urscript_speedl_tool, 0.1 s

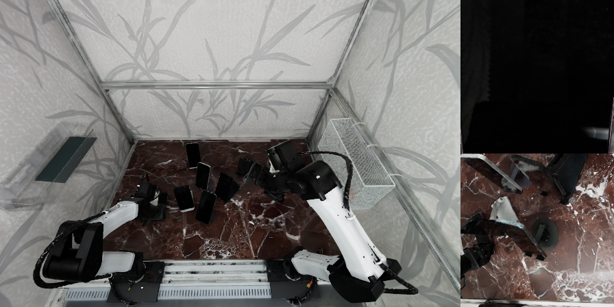R 91 556 328, -42 82 39, 80 54 -26, 93. L -348 876 358, -2 97 26, 100 0 8, 71. Camera 890, 0 76 64, 100 0 0

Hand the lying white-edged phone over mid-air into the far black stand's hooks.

speedl(in_tool([0.000, 0.000, 0.000, 0.00, 0.00, 0.00]), a=5) # right
rq_move(2) # right
speedl(in_tool([0.031, -0.005, -0.081, 0.05, 0.05, -0.01]), a=5) # left
rq_move(103) # left
